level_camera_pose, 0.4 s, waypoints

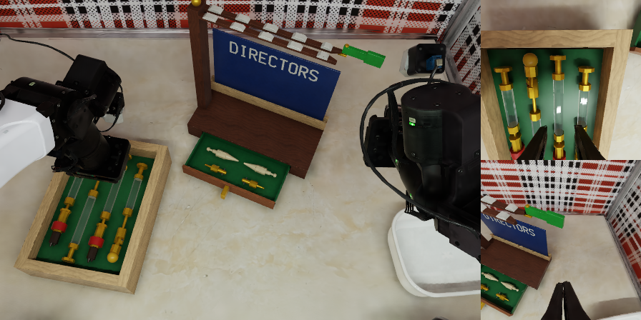R 221 452 318, 7 51 86, 100 -7 -4, 0. L -213 637 314, 1 99 14, 98 1 -17, 25. Camera 755, 2 88 47, 100 -3 0
R555613329507551586600493496000 L447659329501599514598501483025

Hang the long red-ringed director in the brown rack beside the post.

R555614330507551586600493497000 L446664329501600508598500483026
